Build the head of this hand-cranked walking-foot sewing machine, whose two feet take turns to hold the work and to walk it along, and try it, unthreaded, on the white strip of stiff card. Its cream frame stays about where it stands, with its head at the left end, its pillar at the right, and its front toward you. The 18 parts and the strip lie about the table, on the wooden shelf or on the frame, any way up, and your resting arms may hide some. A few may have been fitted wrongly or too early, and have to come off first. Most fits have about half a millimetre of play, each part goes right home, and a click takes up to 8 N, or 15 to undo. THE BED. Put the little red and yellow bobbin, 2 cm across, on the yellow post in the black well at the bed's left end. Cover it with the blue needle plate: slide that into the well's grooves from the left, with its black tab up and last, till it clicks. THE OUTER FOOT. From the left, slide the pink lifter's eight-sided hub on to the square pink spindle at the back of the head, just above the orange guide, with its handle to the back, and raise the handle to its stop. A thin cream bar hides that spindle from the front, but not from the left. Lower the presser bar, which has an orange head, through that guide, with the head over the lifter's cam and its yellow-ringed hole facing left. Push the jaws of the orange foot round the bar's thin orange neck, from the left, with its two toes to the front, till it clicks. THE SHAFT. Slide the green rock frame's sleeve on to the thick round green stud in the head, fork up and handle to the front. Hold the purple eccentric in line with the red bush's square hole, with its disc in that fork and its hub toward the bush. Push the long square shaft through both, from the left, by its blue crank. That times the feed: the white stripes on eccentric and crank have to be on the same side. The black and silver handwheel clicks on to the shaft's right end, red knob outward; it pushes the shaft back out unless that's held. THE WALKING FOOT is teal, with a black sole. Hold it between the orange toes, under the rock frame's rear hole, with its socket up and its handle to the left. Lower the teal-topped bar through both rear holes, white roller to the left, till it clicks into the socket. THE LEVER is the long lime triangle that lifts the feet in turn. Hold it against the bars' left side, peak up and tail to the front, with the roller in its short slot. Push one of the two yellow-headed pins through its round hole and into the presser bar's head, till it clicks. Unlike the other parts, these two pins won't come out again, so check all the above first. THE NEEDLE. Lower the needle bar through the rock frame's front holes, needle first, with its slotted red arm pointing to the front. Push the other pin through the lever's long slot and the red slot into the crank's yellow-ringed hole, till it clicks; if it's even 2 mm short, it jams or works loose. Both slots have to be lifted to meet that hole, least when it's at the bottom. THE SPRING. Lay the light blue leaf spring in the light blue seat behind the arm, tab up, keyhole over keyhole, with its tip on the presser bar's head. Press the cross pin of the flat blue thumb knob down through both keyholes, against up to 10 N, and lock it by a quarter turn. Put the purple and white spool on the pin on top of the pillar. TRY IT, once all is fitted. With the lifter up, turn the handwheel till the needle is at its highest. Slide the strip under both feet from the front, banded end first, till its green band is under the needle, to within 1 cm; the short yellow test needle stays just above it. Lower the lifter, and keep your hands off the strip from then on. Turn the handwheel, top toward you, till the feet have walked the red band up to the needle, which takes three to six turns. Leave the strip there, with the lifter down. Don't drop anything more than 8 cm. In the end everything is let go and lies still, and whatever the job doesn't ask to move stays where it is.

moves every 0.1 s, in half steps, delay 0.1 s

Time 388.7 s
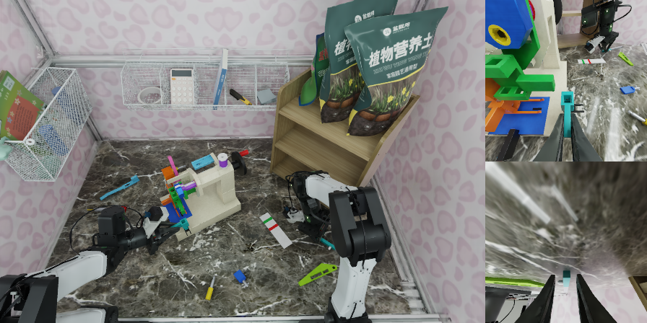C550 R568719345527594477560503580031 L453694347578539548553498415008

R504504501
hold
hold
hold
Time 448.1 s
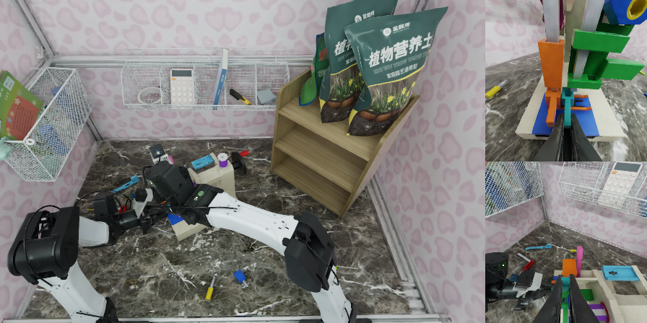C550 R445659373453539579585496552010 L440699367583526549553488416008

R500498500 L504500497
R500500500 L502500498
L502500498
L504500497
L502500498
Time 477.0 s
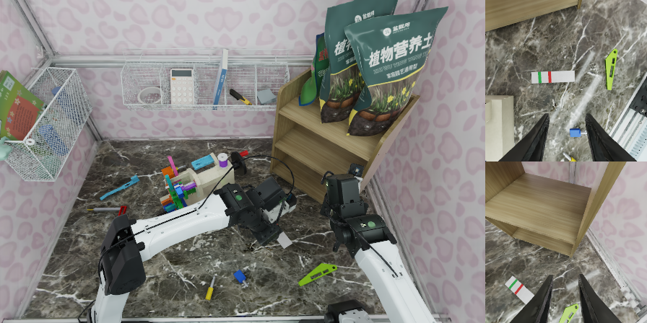C550 R573668352532561573593496463037 L524686340534592520555498416050

R590512504497530486500 L580548481509492494500
R590516502495530485500 L580548479511494494500
R587520500493528485500 L578548480511494494500
R589520496493528485500 L577546478511496494500
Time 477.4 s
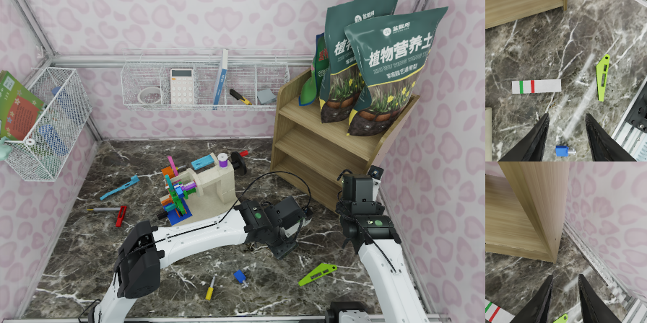C550 R589671350549559564583491445037 L536694333535591522554500416050

R590520492492528487500 L579544477509496492500
R591520487492528487500 L575544476509496492500
R583520485490526490500 L569542475509496494500
R570522483488522492500 L559538477507496495500
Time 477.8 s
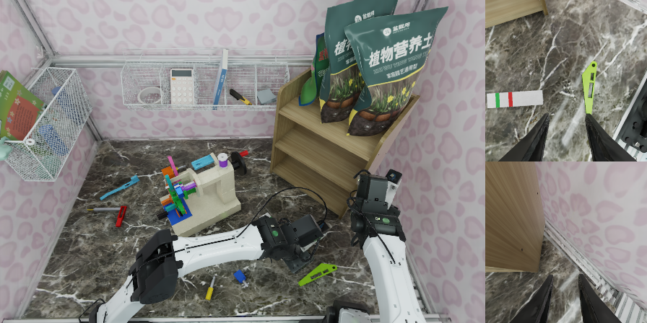C550 R601673348559559555574486435037 L546698327538589524553500415050

R558520485489518494500 L550534483507496495500
R548518487491514494500 L541530490508496497500
R533516492493510495500 L531524500508496497500
R522512496493506495500 L527524501506496499500
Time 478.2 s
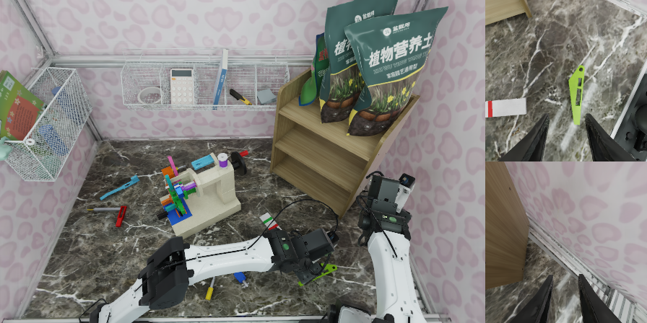C550 R610676344566560545566481427037 L553702321541588524551500414050

R514508501495504497500 L524524500506496499500
R513506502495504497500 L524526498506496499500
R512506500495504497500 L522530496
R512506500495504497500 L522530496
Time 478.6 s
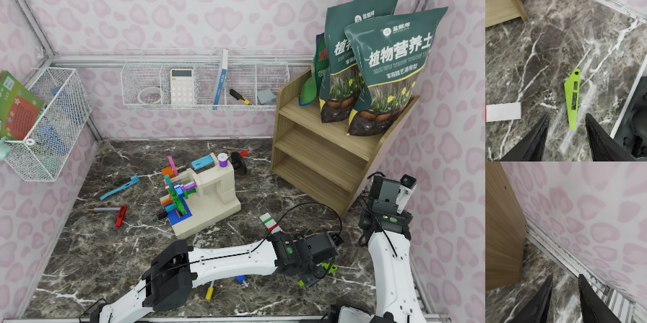C550 R611676344567559544565480427037 L556703319542588524551500414050

R510504500 L522528498504496499500
R506502501 L520526498
L516524501
L515520505
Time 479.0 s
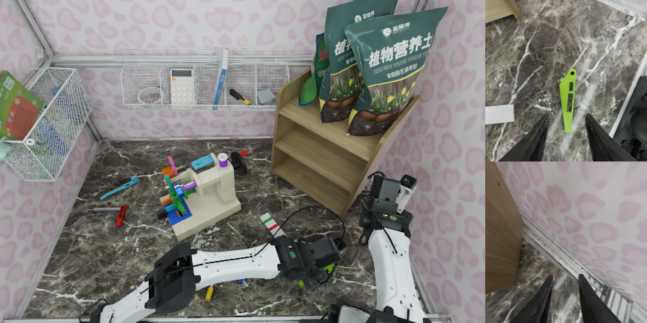C550 R612677344568560542564478427037 L557705317542588524550500414050

L512520508504496501500
L510520508504496501500
L510522508504496501500
L505524507504496501500
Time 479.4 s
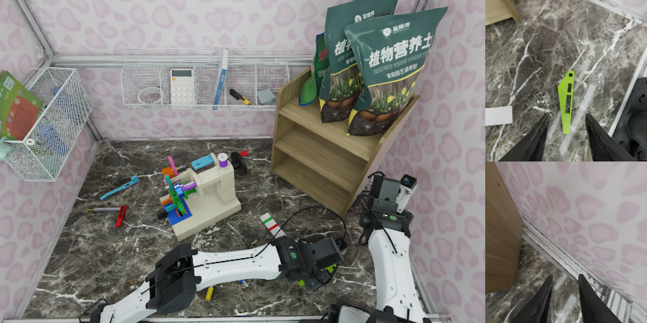C550 R613677344569559542564478426037 L558704317542587524550500414050

L505520507
L505512503
L502504502
hold
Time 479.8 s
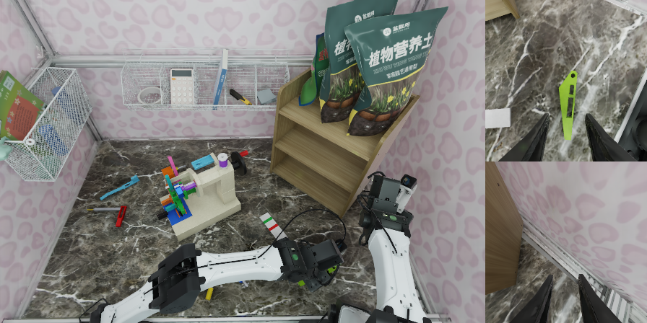C550 R613677344569559542564478426037 L559707318541587526551501414050

hold
hold
hold
hold
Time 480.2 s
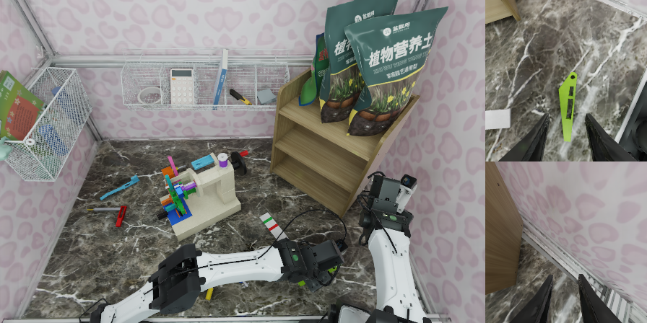C550 R613677344569559542564478426037 L559707318542587527552501414050

hold
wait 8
L505516505498500502500
L510530508499500504500
L510530508
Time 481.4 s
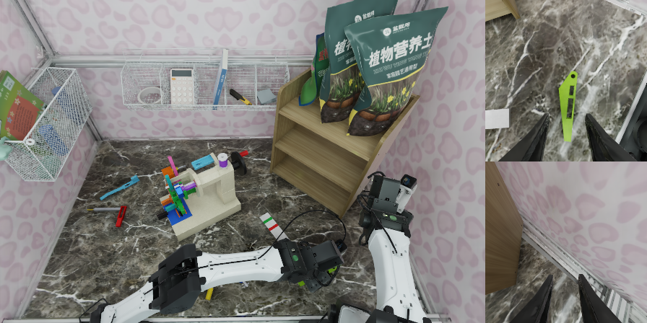C550 R613677344569559542564478426037 L559708318541587527552502414050

L512534508
L512528508
L518520511498500502500
L516516511
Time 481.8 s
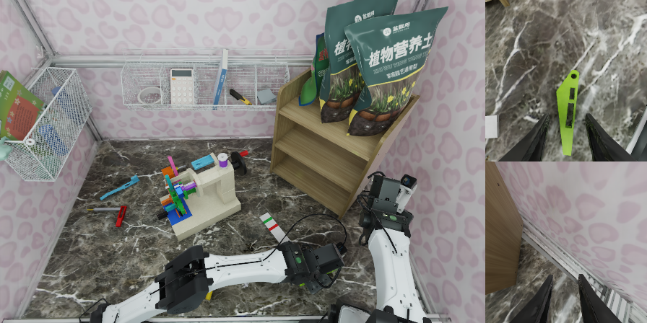C550 R613677344569559542564478426037 L560714319539588526552502414050

L512516510
L504518509
L506520511
L508520511
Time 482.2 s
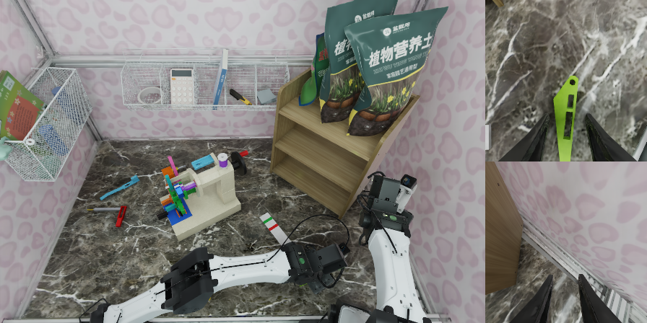C550 R613677344569559542564478426037 L563716319540588526552502414050

L504518511
L500512510
L498508511
L498508511
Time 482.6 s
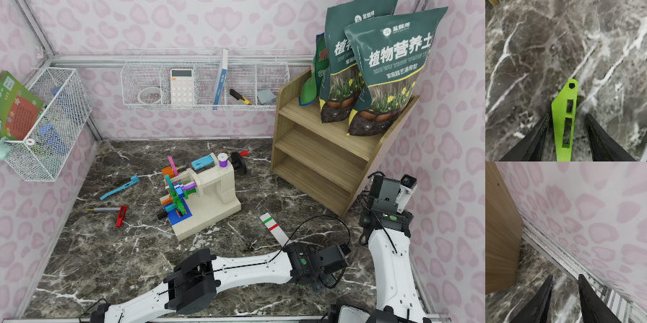C550 R613677344569559542564478426037 L564717319540588526552502414050

L498508509
L498508509
L496508509
L495508507
L494508503
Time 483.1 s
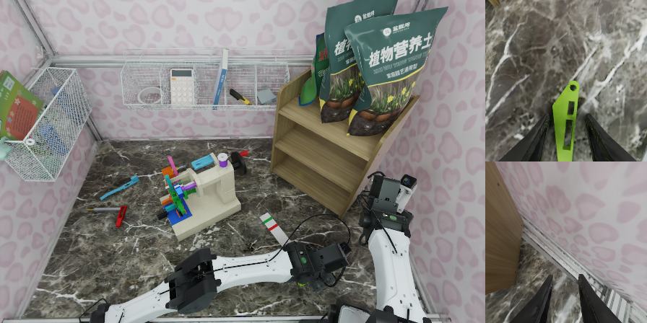C550 R613677344569559542564478426037 L564717320540588526552502415050

L496508501
L496508499
L496508499
L496508499
L496508499
L496506499
L496506499
L496506499
L496506499
L496506499
L496506499
L496506499
L496506499
L496506499
L496506501500500502460
L496506499500500502460
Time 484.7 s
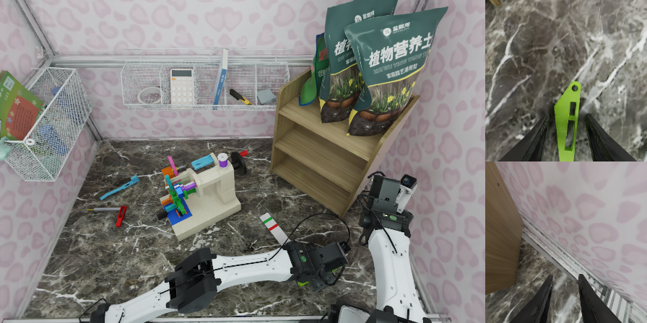C550 R613677344569559542564478426037 L564717321540588526552502414041

L496506499500500502468
L496506499500500502469
L496506499500500502469
L496506499
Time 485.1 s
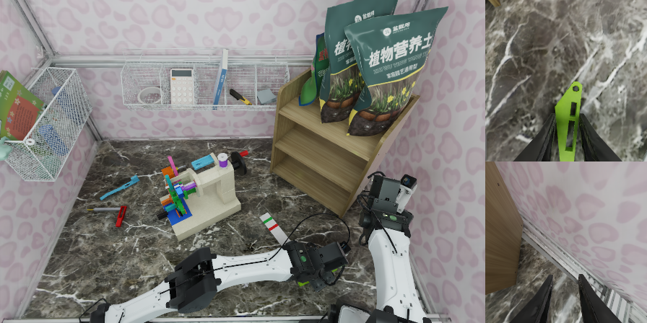C550 R613677344569559542564478426037 L564717321540588526552502414032

L496506499
L496506499
L496506499
L496506499
L496506499
L496506499
L496506499
L491500498499498504490
L485494497499498506490
L487476498
L489458498499496504490
L490432514497486494490
L498410531497478482490
L506408533498476478490
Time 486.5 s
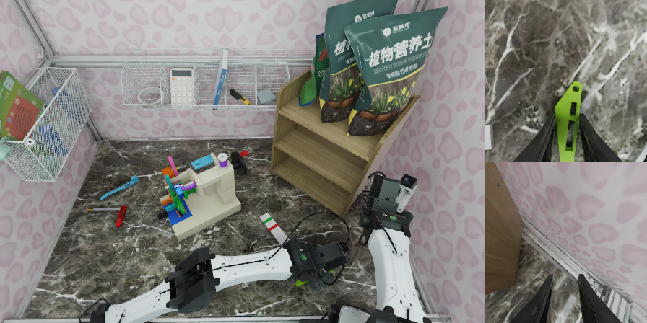C550 R613677344569559542564478426037 L561717320535590525552503415032

L501388549497468472490
L500366557497462464490
L506366546499468464490
L507352552502464457490
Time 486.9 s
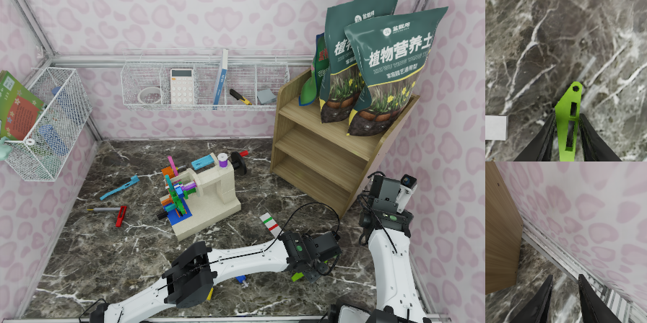C550 R613677344569559542564478426037 L557715327533591526563499422032

L509344557501460451490
L514364544504466457490
L525376534507476460490
L520372541507472458490
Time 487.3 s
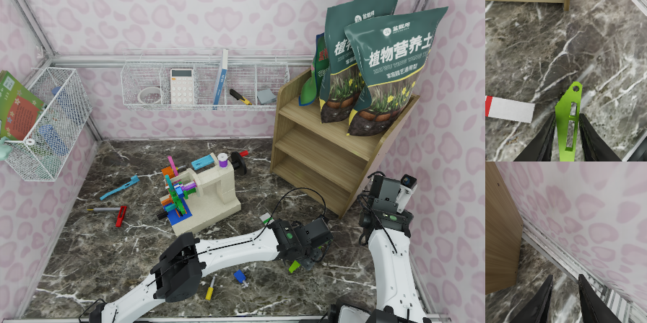C550 R613677344569559542564478426037 L553708333535590528573493432032

L507364548502466457490
L506366546505470458490
L517368539507476460490
L512362543507472458490
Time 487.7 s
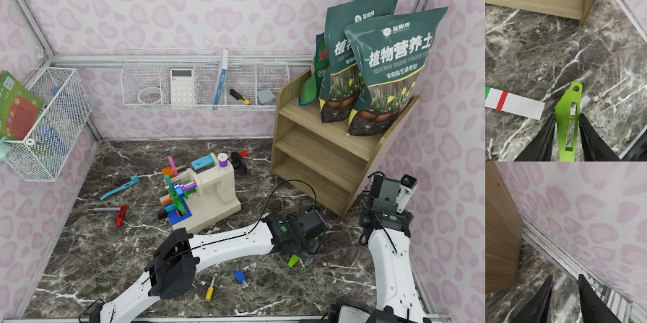C550 R613677344569559542564478426037 L551703338537588531580487442032

L503358548504466457490
L502364544505470458490
L496352556506464454490
L490346559505460452490
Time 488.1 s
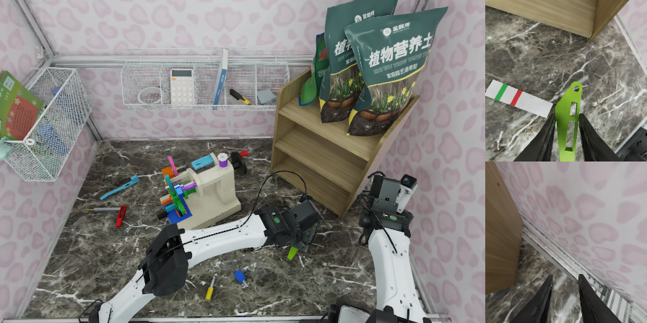C550 R613677344569559542564478426037 L548698343538587533585481451032

L498362545506468456490
L508376533509476462490
L501372536507474460490
L490364545504466457490
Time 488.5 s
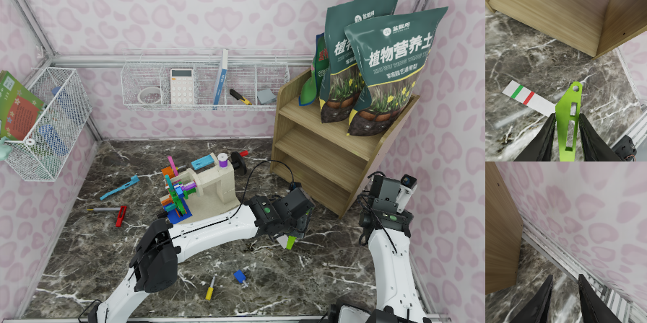C550 R613677344569559542564478426037 L544691349540584537589473465032

L490364543507470458490
L483350552506464454490
L479346553505462452490
L487364541507470458490
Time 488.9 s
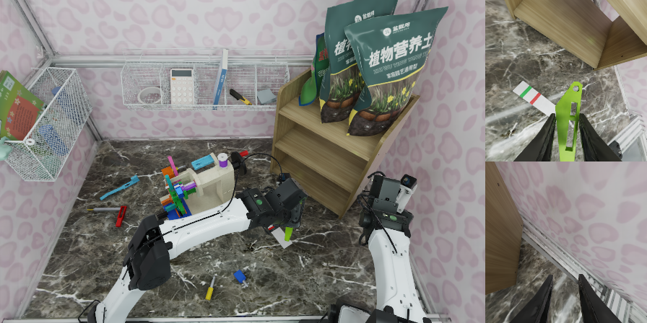C550 R613677344569559542564478426037 L540684355541582540591465478032

L495380529508478464490
L487376531506474464490
L475366539503468459490
L476366537505470460490
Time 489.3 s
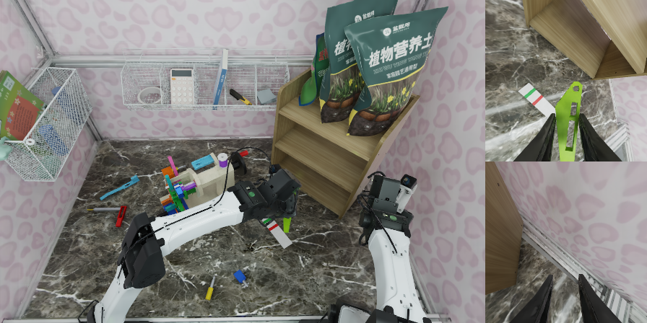C550 R613677344569559542564478426037 L536680360542580542590458490032

L465350541504466457490
L460346538500464457490
L469362528501472461490
L460360528497472460490
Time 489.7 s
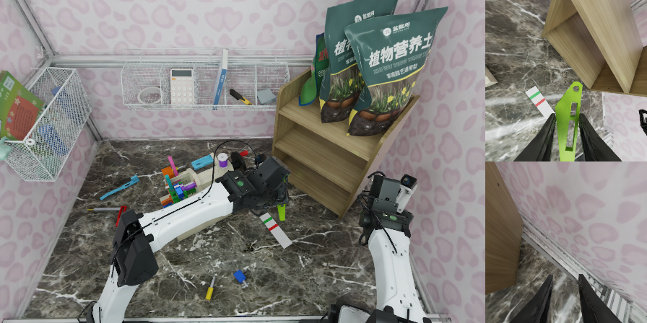C550 R613677344569559542564478426037 L529673366542579546587451506032

L451356523494472458490
L466362512499478462490
L477366506503484463490
L469366498499486462490
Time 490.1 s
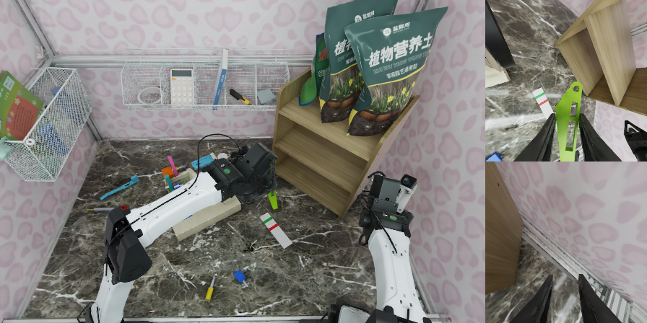C550 R613677344569559542564478426037 L521668371540579546582446520032

L451364497494484458490
L441364499493482461490
L429370489491482461490
L428386475487484462490
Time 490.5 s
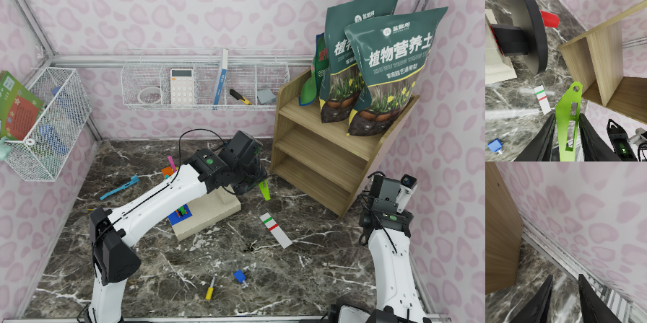C550 R613677344569559542564478426037 L513660373544578544574441531032

L433402466485486464490
L430412460484484466490
L429418456484484468490
L433426455485484472490
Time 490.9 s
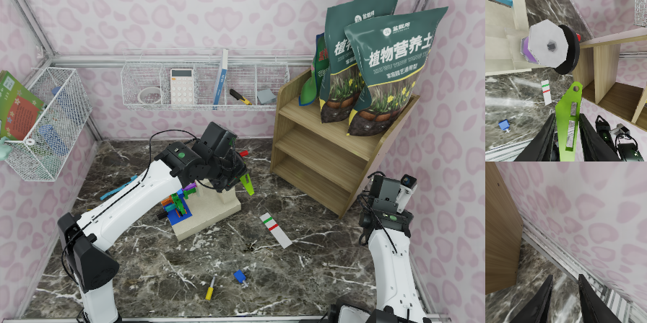C550 R613677344569559542564478426037 L500655370547579539566439545032

L434436451481482475490
L436450449480480477490
L446458451482482481490
L446470451479480486490
